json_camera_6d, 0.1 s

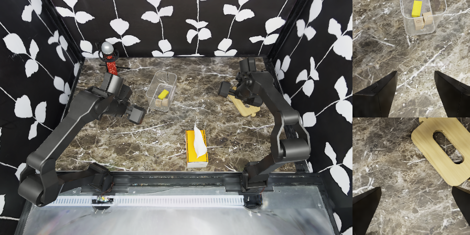R 270 -87 882, -2 14 99, 96 28 -2, 86. L -188 -31 776, 22 4 97, 90 37 -22, 45. Camera 859, -1 -49 -87
{"right": {"position": [0.270, -0.087, 0.882], "rotation": [0.283, -0.948, 0.144, 0.959, 0.284, -0.018], "gripper": 0.086}, "left": {"position": [-0.188, -0.031, 0.776], "rotation": [0.370, -0.928, -0.052, 0.902, 0.371, -0.221], "gripper": 0.045}}

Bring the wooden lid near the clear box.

{"right": {"position": [0.316, -0.078, 0.915], "rotation": [0.597, -0.770, 0.224, 0.802, 0.568, -0.186], "gripper": 0.086}, "left": {"position": [-0.188, -0.031, 0.776], "rotation": [0.370, -0.928, -0.051, 0.902, 0.371, -0.221], "gripper": 0.045}}
